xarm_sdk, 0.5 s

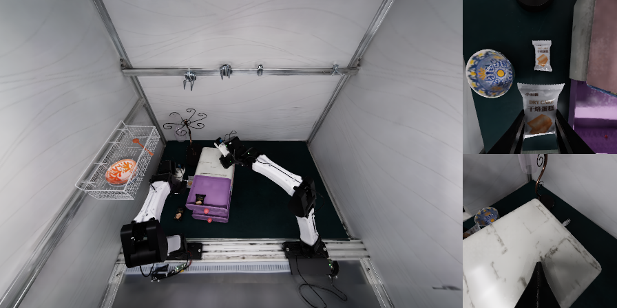R 403 107 240, 51 53 -68, 72 -70 0, 0. L 285 338 128, 35 -1 -94, -13 -99 -4, 38. Camera -111 63 903, 64 -1 -77, -1 -100 0
right.set_servo_cartesian([403.4, 107.4, 240.1, -179.7, -47.0, 45.5])
right.set_gripper_position(0)
left.set_servo_cartesian([285.3, 338.0, 128.2, -177.5, -20.2, -8.4])
left.set_gripper_position(358)

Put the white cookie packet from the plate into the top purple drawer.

right.set_servo_cartesian([403.6, 107.4, 231.3, -179.9, -45.8, 45.4])
left.set_servo_cartesian([244.5, 277.0, 249.7, -180.1, -19.6, -4.8])
left.set_gripper_position(321)
